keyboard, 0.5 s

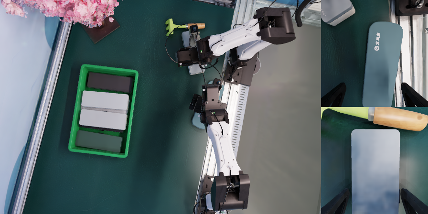R 144 1165 372, -7 91 41, 98 0 18, 85. L 189 1117 136, 8 95 31, 95 2 -30, 90. Camera 1191, 0 99 11, 100 0 0

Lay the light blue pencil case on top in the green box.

R> d2 f3 L> d4 f2 e2
